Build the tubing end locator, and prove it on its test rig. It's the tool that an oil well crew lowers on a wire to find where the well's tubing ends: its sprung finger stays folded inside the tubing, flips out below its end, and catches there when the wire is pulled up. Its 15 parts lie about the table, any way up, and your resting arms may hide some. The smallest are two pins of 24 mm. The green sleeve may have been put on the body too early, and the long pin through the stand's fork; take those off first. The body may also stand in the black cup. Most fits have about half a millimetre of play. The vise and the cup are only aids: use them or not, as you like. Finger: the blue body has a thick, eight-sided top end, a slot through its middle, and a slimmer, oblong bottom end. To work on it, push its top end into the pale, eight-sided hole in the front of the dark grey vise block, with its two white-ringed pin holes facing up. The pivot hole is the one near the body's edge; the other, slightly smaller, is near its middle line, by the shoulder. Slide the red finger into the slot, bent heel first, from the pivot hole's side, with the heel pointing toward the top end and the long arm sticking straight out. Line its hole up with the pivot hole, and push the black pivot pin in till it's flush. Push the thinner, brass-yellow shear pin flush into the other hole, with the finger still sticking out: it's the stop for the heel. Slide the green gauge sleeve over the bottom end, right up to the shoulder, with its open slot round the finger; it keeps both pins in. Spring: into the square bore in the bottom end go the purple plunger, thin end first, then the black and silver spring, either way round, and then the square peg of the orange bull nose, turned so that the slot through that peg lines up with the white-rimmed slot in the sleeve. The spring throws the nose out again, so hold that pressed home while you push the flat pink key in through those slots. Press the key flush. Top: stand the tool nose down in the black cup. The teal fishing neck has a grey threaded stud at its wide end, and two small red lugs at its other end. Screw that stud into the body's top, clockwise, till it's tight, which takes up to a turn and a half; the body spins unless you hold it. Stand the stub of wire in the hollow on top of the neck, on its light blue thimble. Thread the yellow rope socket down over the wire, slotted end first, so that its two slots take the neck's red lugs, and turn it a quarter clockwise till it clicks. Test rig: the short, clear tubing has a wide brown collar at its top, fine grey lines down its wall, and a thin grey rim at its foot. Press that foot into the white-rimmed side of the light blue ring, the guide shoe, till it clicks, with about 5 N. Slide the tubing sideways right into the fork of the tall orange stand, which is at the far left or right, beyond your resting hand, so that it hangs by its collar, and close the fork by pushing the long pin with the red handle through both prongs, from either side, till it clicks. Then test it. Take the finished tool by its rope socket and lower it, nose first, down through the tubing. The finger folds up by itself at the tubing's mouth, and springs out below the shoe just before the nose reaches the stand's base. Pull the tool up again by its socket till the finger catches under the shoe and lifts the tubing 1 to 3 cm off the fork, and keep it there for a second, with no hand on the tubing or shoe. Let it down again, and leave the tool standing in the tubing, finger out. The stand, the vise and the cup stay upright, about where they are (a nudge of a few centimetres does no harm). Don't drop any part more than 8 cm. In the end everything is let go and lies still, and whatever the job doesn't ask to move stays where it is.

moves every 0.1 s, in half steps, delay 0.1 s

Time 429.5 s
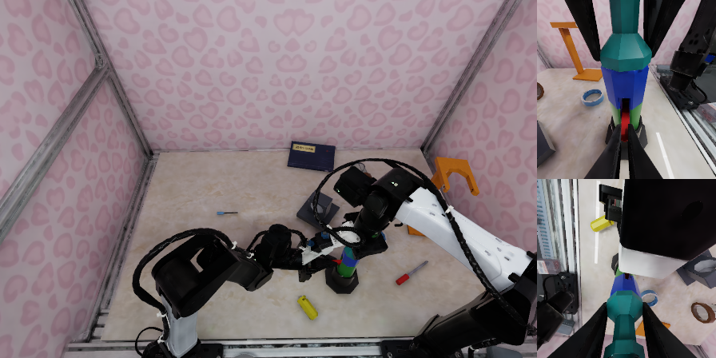C551 R555672328490600501484497599043 L542691331597526503501507400010

R503504510500590504490 L500500506496494500491
R502504516502568505490 L501502509496494500490
R501504518504558506490 L501502507496494500489
R501504518505550504490 L501502507497494501489
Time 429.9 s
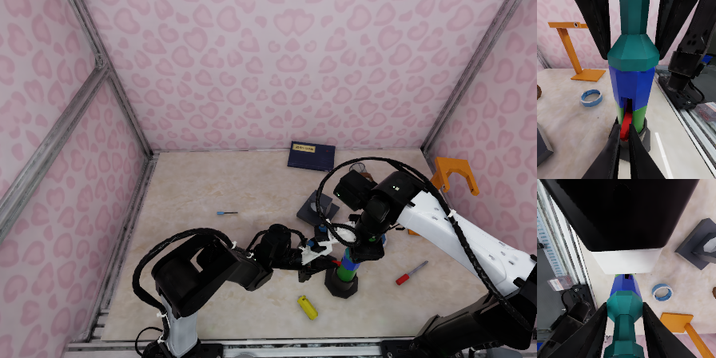C551 R554672327491600502507499600043 L542690331597525502501506400012

R501504518505548504490 L501502507
R501504518505544504490 L502500505
R501504518503540503490 L500500504
R500502517503532503490 L500500504
